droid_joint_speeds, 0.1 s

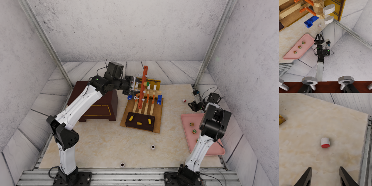R joints -30 123 83 -13 -39 -43, 495 -472 65, 71 31 -64, 42 -91 3, 48. L joints -36 113 126 -47 25 -109, 391 -68 353, 35 -78 -52, 69 -15 71, 48. Camera -129 -73 881, 67 1 -74, 0 -100 -1

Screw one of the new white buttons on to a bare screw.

[0.03, 0.33, 0.23, 0.31, -0.28, 0.20, 0.48, 0.00, 0.00, 0.00, 0.00, 0.00, 0.00, 0.95]
